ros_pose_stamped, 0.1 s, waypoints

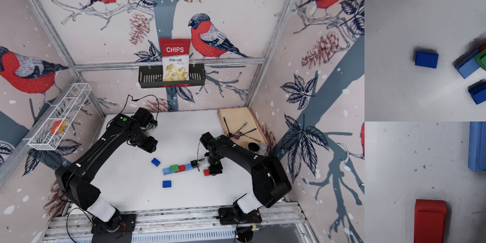R 220 -198 74, -1 0 -100, 100 9 -1, 67. L 290 133 221, 20 -12 -97, -51 -86 0, 73. Camera -125 -28 871, 66 -2 -75, -5 -100 -2
right_pose: {position: {x: 0.2202, y: -0.1978, z: 0.0741}, orientation: {x: -0.673, y: -0.740, z: 0.005, w: 0.005}}
right_gripper: {position: 0.0671}
left_pose: {position: {x: 0.2902, y: 0.1329, z: 0.2210}, orientation: {x: 0.959, y: -0.260, z: 0.112, w: 0.032}}
left_gripper: {position: 0.0730}

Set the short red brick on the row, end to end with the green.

right_pose: {position: {x: 0.2247, y: -0.1961, z: 0.0336}, orientation: {x: -0.676, y: -0.737, z: 0.003, w: 0.002}}
right_gripper: {position: 0.0669}
left_pose: {position: {x: 0.2902, y: 0.1329, z: 0.2210}, orientation: {x: 0.957, y: -0.262, z: 0.117, w: 0.034}}
left_gripper: {position: 0.0736}
